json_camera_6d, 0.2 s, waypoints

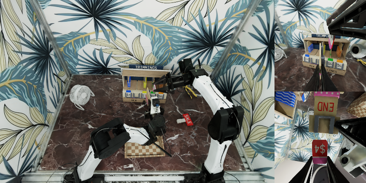R 94 -23 782, -96 21 15, 15 93 -35, 30. L 71 55 840, -20 -77 60, 98 -14 14, 4. Camera 879, 2 -62 -78
{"right": {"position": [0.094, -0.023, 0.782], "rotation": [0.215, 0.312, 0.925, 0.151, 0.926, -0.347], "gripper": 0.030}, "left": {"position": [0.071, 0.055, 0.840], "rotation": [0.023, -0.620, -0.784, 0.979, -0.145, 0.144], "gripper": 0.004}}

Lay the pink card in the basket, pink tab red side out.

{"right": {"position": [0.090, -0.016, 0.787], "rotation": [0.213, 0.327, 0.921, 0.166, 0.916, -0.364], "gripper": 0.020}, "left": {"position": [0.074, 0.054, 0.841], "rotation": [0.025, -0.616, -0.787, 0.983, -0.130, 0.133], "gripper": 0.000}}
